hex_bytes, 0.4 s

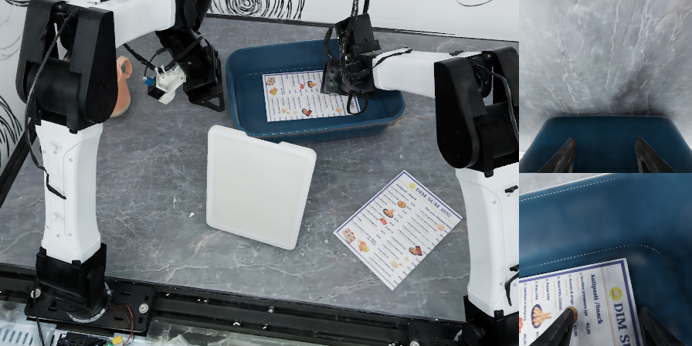R 186 688 665, -1 78 63, 99 8 -8, 64. L -87 647 588, 34 94 2, -10 1 99, 55. Camera 708, 0 85 53, 100 0 0

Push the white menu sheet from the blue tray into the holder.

7FF7FC7FE7F98017F54B6800800800800800800629
